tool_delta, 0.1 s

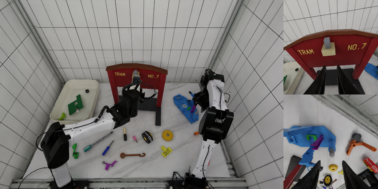R 353 742 521, 0 100 1, 47 1 -88, 51. L -32 576 547, 8 12 99, 99 12 -9, 25. Camera 880, 0 76 64, 100 0 0

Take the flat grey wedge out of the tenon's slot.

R500500500500500500499 L533493498500509492501
